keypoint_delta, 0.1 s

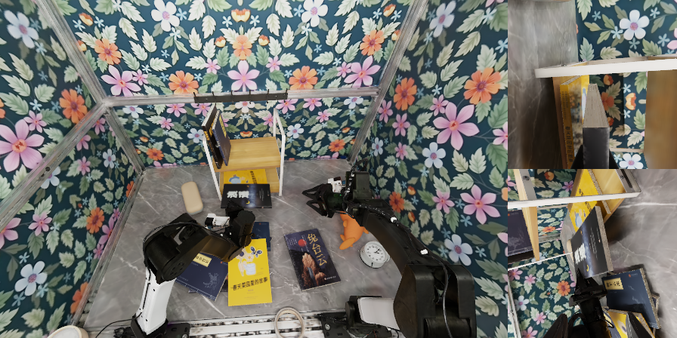R 185 621 461, -69 50 52, 40 86 -30, 44. L -108 724 512, -31 15 94, 3 -99 17, 12. Camera 821, -1 71 70, 100 2 0

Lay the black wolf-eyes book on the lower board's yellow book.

R500500500498496501502504499 L500501537506510500507487504
